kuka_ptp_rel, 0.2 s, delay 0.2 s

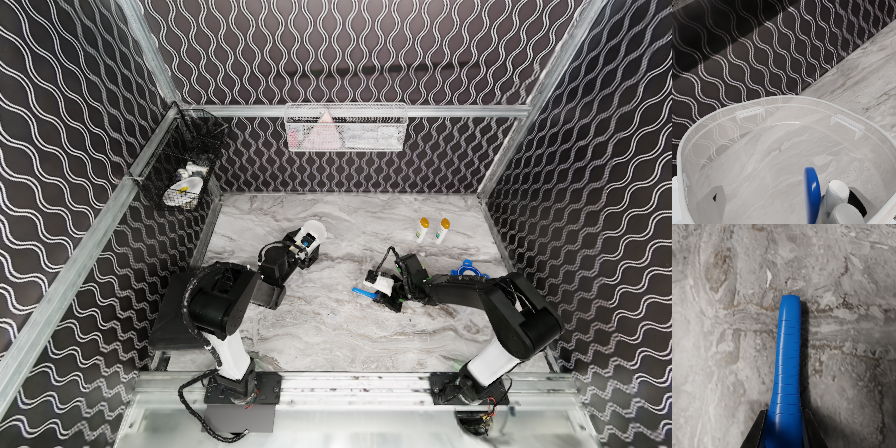R joints 29 95 38 -4 -24 -35, 266 -80 14, 20 58 -79, 94 -34 -1, 20. L joints -17 102 30 65 11 28, 417 148 133, 88 -46 -13, -46 -77 -45, 76. Camera -126 58 886, 63 0 -78, 0 -100 0

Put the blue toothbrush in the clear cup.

R: PTP_REL {A1 -1.52, A2 -4.05, A3 7.17, A4 -18.97, A5 -1.56, A6 0.50}
R: GRIP(13.8)
L: PTP_REL {A1 -5.10, A2 2.02, A3 -0.18, A4 2.26, A5 -8.35, A6 10.33}
L: GRIP(69.4)
